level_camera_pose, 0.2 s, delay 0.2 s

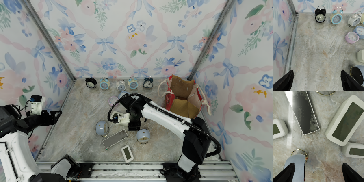R -30 655 275, -21 98 5, -16 -8 98, 81. L -459 548 290, 6 64 77, 100 -5 -4, 81. Camera 796, 0 78 63, 100 0 0
R492664319479598505484492598081 L385637322506564577600495496081

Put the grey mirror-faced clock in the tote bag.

R480672311485599494461499592081 L386634323506560580600500493080
